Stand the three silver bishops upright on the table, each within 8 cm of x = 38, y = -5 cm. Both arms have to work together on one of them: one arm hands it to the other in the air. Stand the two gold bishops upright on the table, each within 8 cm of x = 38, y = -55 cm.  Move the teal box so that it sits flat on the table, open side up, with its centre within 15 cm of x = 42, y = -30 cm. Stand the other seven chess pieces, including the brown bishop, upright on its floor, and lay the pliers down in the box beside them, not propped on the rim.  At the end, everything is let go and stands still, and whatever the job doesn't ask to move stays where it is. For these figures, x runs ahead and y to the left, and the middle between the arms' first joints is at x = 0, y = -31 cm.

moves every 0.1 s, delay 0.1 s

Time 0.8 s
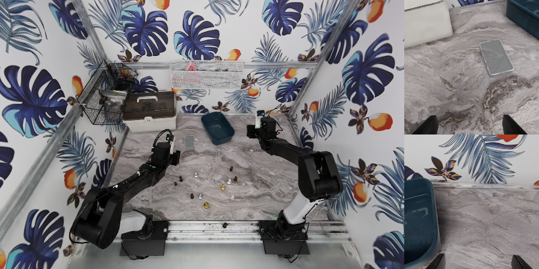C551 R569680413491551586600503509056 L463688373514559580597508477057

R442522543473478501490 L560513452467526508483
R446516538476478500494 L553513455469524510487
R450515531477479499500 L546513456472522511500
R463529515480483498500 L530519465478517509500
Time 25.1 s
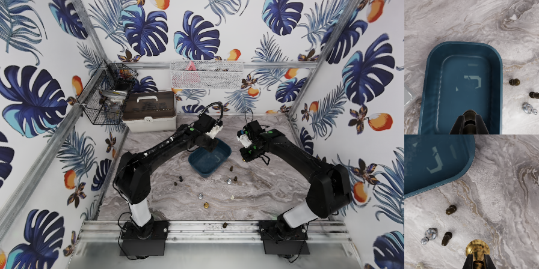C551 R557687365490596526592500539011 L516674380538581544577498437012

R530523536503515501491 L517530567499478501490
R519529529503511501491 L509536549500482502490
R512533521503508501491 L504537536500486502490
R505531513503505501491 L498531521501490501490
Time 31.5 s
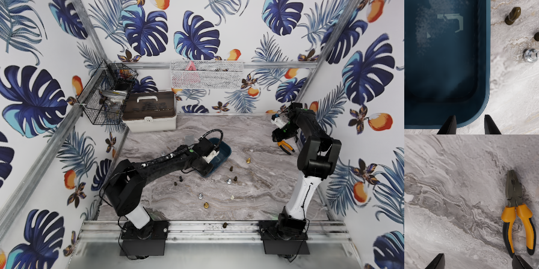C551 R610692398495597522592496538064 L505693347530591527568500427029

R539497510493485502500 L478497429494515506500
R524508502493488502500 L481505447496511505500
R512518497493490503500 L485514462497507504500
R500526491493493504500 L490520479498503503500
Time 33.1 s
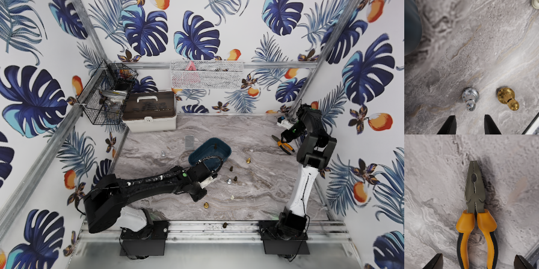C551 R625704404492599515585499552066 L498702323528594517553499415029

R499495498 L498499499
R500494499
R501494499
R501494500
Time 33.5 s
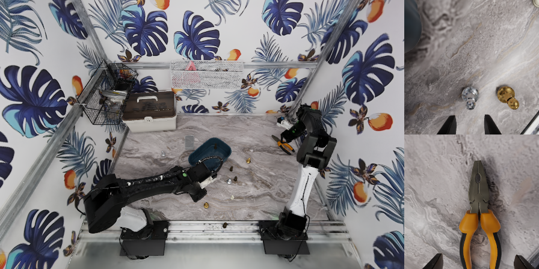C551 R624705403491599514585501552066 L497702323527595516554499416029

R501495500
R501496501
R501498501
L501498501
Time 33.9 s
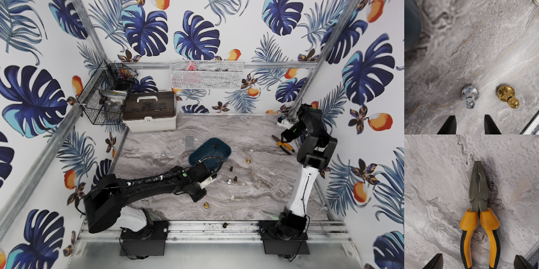C551 R625703403491598515585500552066 L497702323527595516554499416029

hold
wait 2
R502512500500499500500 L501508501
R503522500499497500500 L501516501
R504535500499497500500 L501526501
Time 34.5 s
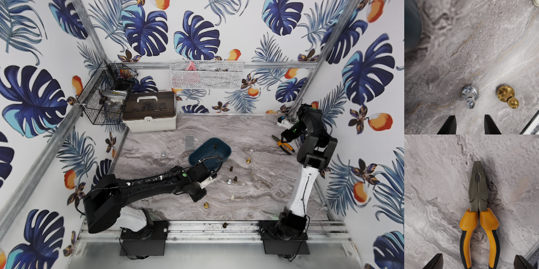C551 R625704403491599514585500553066 L497702323528595517554499416029

R504542502500497499500 L502533502
R502540503 L503529502
R502534504 L505521503
R502524506 L506511504
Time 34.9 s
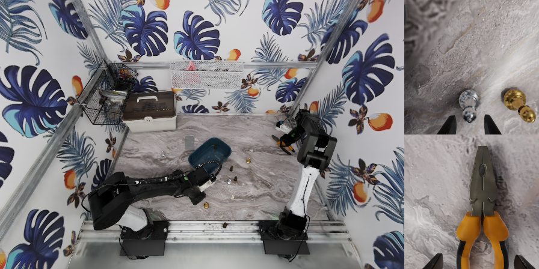C551 R625712402491599514584500554066 L496711322526595516554499416029

R501520504 L505507504
R500519501 L502507502
R499519499 L500508501
R499520498497499501500 L499508500
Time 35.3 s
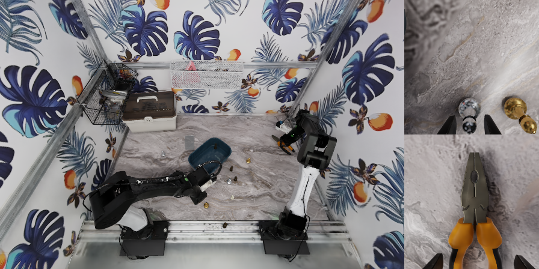C551 R626713403492598517584497555066 L498711323529594517554499416029

R499520498497499501500 L498508500
R499519498497499501500 L498507499
R499516497497500501500 L500504500
R499509498498500501460 L501501500500501500472
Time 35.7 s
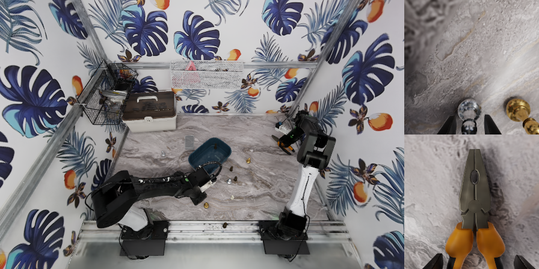C551 R626716403491598515583499555066 L497713323528595517554499416029

R500502500500500500460 L501500501500501500472
R500498501500500500460 L500500500500501500488
R500498501500500500460 L500500500500501500491
R500498501500500500460 L500500500500501500491
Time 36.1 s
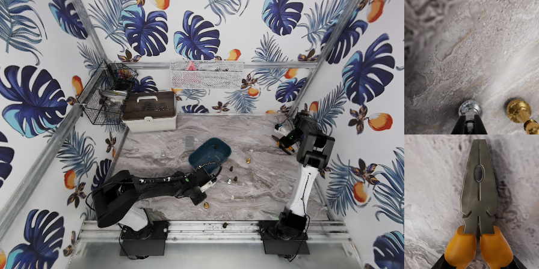C551 R626718403491599514583500555054 L498713323528595517554499416010

L500500500500500501491
R500486501 L500488500
R500473501 L500477500
R493461499501502500490 L497463504500498500491
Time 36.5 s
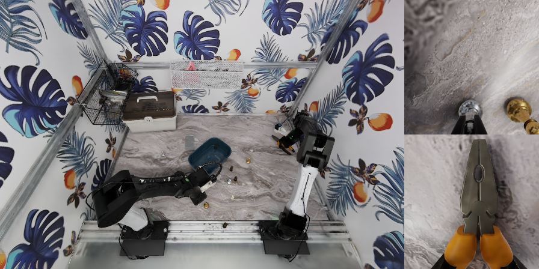C551 R626717402490599512583501555054 L497712323526595516554499416010

R486452498502504499490 L496451509501497499491
R465445490502512499490 L487446519500493499491
R446432486503519498490 L477448528499489500491
R423423483505525498490 L467459536498486502491
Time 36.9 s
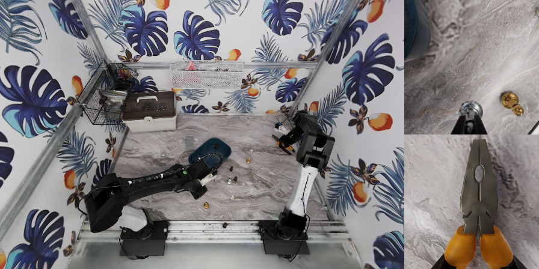C551 R619711398491599508587504548054 L496697330528594520559500419010

R412424484507530498490 L464468537498485502491
R411440480507535498490 L463480538498485502491
R415456476505540499490 L465489539498484501491
R419472475504542499490 L467495541497484501491
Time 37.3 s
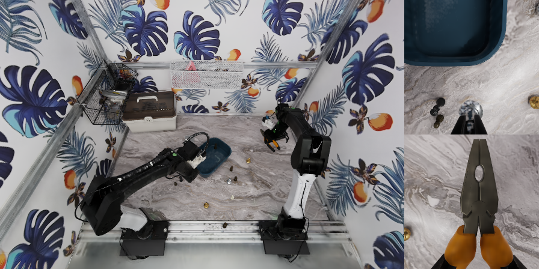C551 R588694392495599512596502528054 L485690344522594525574500432010

R421479478505543498490 L470496543498484500491
R421482478506544498490 L472494546499484499491
R421480479507544498490 L472492547500484499491
R422478479508545499490 L472492548500484499491
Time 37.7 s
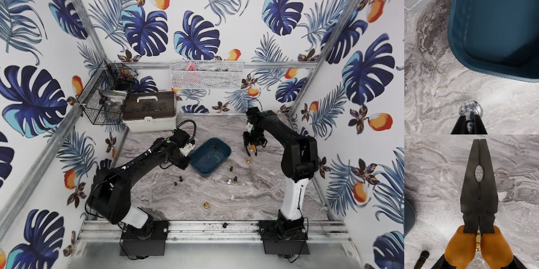C551 R558694384501599510600500496054 L475690359516595527586500448010

R423478479508545499490 L471493547500484499491
R422481482507545499490 L471493546500483499491
R422488481505545498490 L470494546500483499491
R431492480503542497490 L472501543500483499491
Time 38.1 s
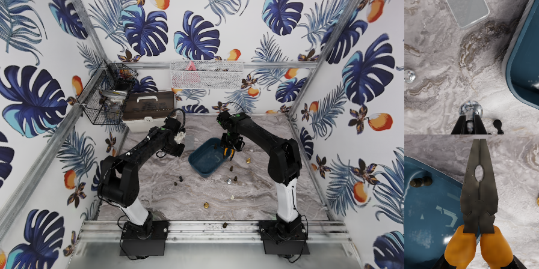C551 R532691378503599513594501466054 L466690373512595529592500461010

R440491479503540497490 L473509539500483499491
R463499483503532496490 L480522528500486499491
R482506487503526496490 L486529522501489499491
R501514492502518495490 L493528515502493499491
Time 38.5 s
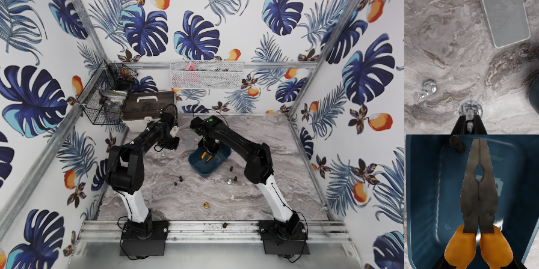C551 R508693372506599511580502440054 L459695384508595529597499474010

R507517499503512495490 L496529509502495499491
R507514503504507496490 L497523506502496499491
R504509506506504498490 L497517506502496499491
R503500508507503499490 L497508507502496499491
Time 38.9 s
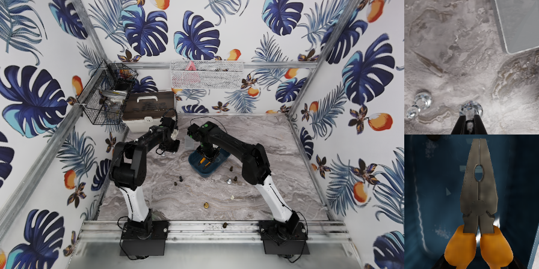C551 R508701369511599507573497432054 L459704386508595529597499476010

R503495508506503499490 L497504506502496499491
R503490508506502499490 L496502504501496499491
R503488507506502499490 L496502502500496500491
R503488507506502499490 L495503500500496500491
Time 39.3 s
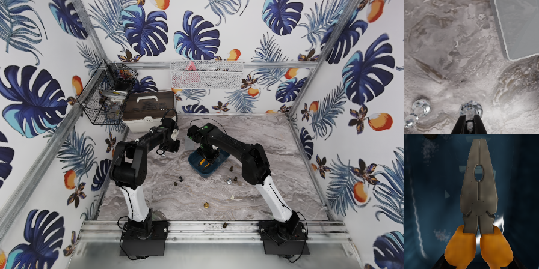C551 R508702369511599507573497432054 L459704387509595531597499477010

R503488507506502499490 L495503500499496500491
R503489506506501499490 L496503500499497500491
R502489505505501500490 L497502500
R501490503503501501490
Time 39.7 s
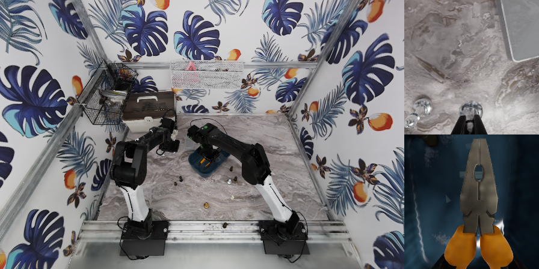C551 R509702371513599510572498430054 L458705387508595531598499479010

R501490502
R500491500
R499491499
R499493499
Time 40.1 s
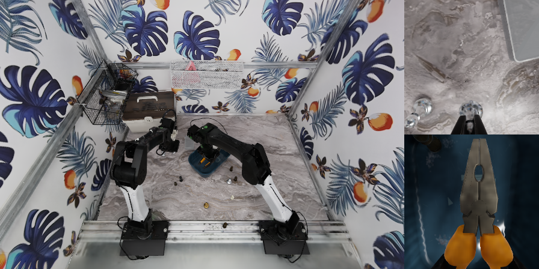C551 R509701371512599511571499430054 L458705387508595531598499480010

R500496499
hold
R500502499
R501502499
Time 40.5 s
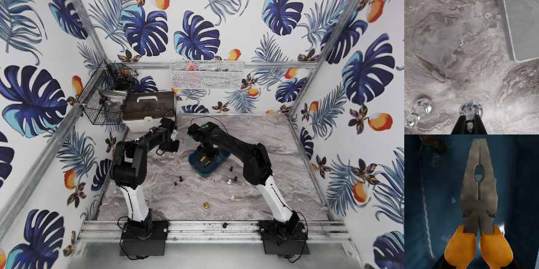C551 R509699371512599512571500430054 L458705387508595531598499480010

R500502499
R500502499
R500502499
R500502500
R499502500
R499502500
R499502500
R499502500
R500503499
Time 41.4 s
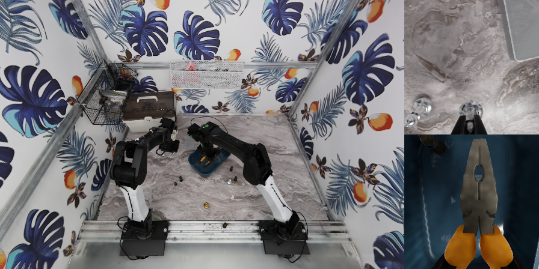C551 R509699371511599512571500430054 L458705387508595531598499480010

R500503499
R500503499
R500503499
R500511499 L500502501
R500519500 L500506501
R500531500 L499511501
R499537500500501500490 L499515501
R497538502 L499517501
R496537503 L499518500
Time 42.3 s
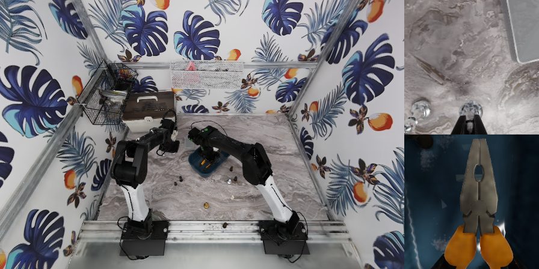C551 R510708370513599510571498430054 L458708387508595530598499480010

R496530504 L500514500
R497526503 L500510500
R498519502 L500507500
R499517501 L500506500
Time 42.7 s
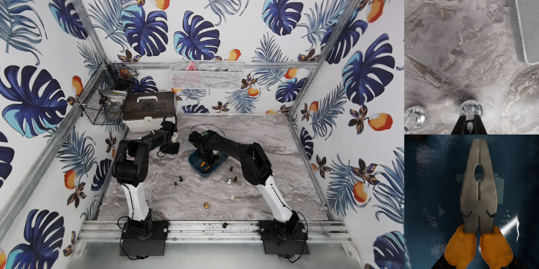C551 R509712371511599513571501430054 L458711388508595531598499480010

R501516499 L499506499
R502516498 L499506499
R502516497498501498490 L499506498
R503517497498501497490 L499506498
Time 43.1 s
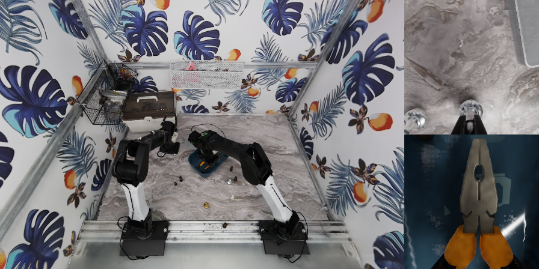C551 R508713372510599513571502430054 L458711388508595531598499480010

R503515497 L500505498
R502509498 L500504498
R501502500500500500514 L500502499501501500515
R500499501501500500512 L500501500501501500515
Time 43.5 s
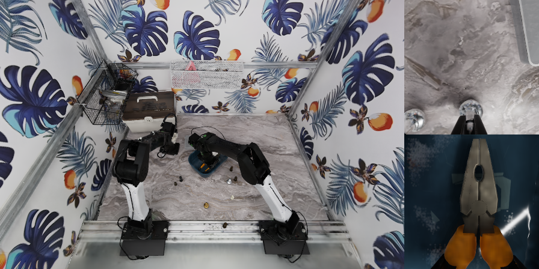C551 R509717371512599511571499429054 L457712387508595531598499480011

R500499500501500500510 L500500500501500500512
L501498501
R501498500 L500498501
R501498501
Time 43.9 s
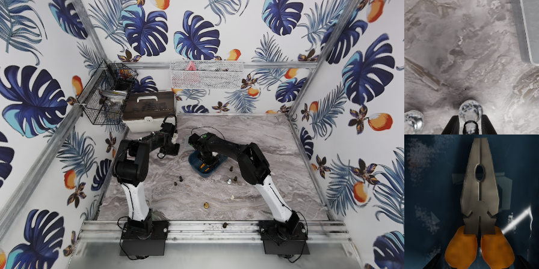C551 R509717371512599511571499429065 L457713387508595531598499480023

R501485501 L500486499
R501473500 L500474499
R501461500 L500462499
R500452501 L501449503
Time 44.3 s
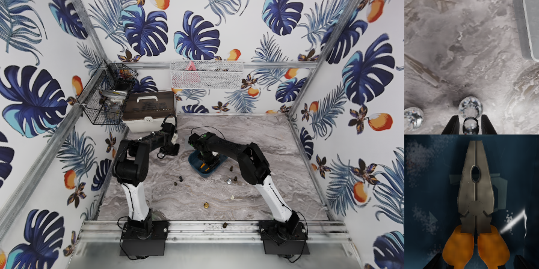C551 R509716371513599511571498429065 L457712386507595529598499480023

R501445500 L502443501503501500500
R503441498 L502445495502502500500
R506441493500496500500 L505457482501505500500
R510444488500492499500 L508467473501508500500
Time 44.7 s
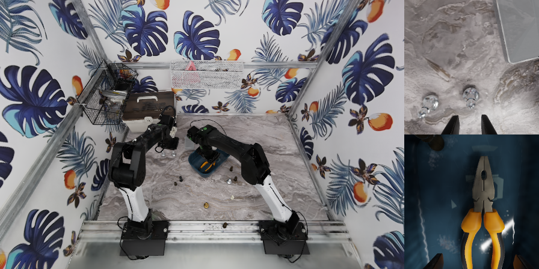C551 R508703373511599513571501429065 L458698388508594533598499479023

R519456475501480496500 L512478465501511499500
R522463467504468496500 L515488460501513499500
R524473457506456496493 L518495458502515499500
R518480458509448500493 L519496460503515498500
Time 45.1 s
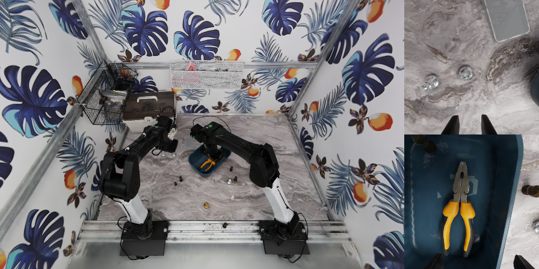C551 R517692361515598514584495446062 L459693376510594532595500470023

R514487462512443503488 L520493464505515497505
R512492465513441504491 L520491468506515497505
R509492467514440506486 L521491469507516496500
R506491467514439507491 L521493468506516496500
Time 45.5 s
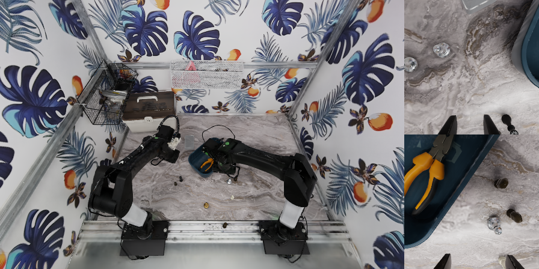C551 R528692344505597525600496497046 L463693363516593533590500457028

R505490466513439508489 L520494467506515496500
R505491463512438509493 L521493467506515496500
R503497464510442510494 L519494470505514496500
R502505464508445510500 L518493473505513496500
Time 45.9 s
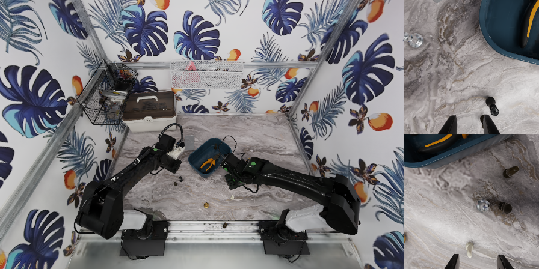C551 R535691332488594531590497544035 L467693353521592534584500446028

R495513473506456508500 L514502480504510496500
R491519481505466508500 L512511485503508497500
R485519491504477507500 L509517493502505497500
R484517497503485507500 L509518499502504497500
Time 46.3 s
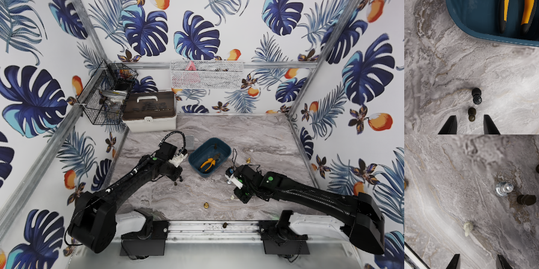C551 R540698322474593527567497575033 L469696346525591533579500439028

R482508502503491508500 L509512503503503497500
R482505504502494508500 L509509504503503497500
R485501503502496507500 L508503504503503497500
R487499502501496506500 L508500503502502497500
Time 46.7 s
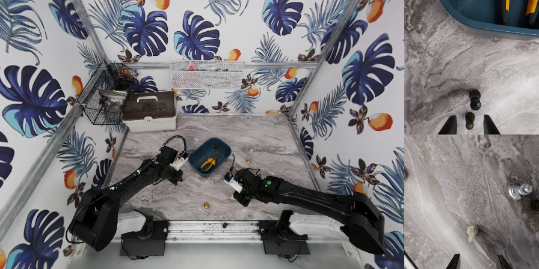C551 R539704321470592526561497579033 L469702346526590534579501438028

R488497502501497506500 L508498502501502497500
R489496501500497505500 L507498500501502498500
R490497501500497505500 L506499499
R491497500500497504500 L506498499
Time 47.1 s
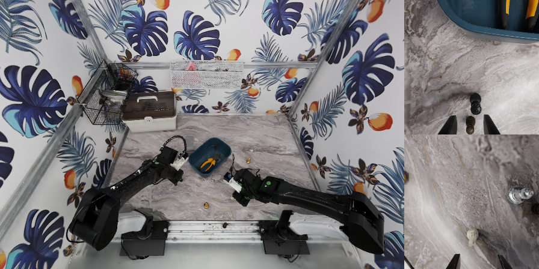C551 R538703322469591527561498580033 L470702347527590535578501438028

R492497500500497504500 L505499499
R494498500500498503500 L503499499
R497499500 L502499500
hold
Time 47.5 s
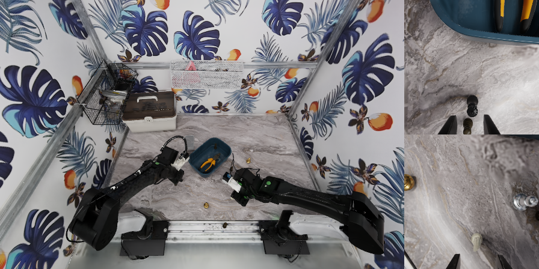C551 R536703322465590526559499581033 L471702347528589535578500437028

hold
hold
hold
R500510500 L500508500
R500520500 L500516500
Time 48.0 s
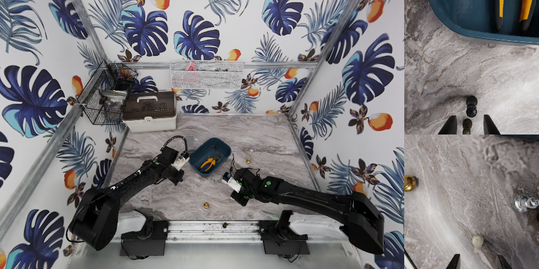C551 R536703322464590526559500581033 L471702346529589535577500437028

R500532500 L501526500
R498535502 L501530501
R495525504 L502523504
R492513507503500503500 L503513506
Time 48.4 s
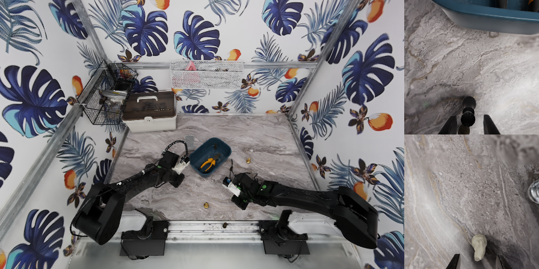C551 R538716320469592523559500581033 L471712344528591532577499436028

R490501508504500504500 L503504508503500498500
R491498507503500504500 L503501507
R495499504 L501501504
R498500502 L500502502
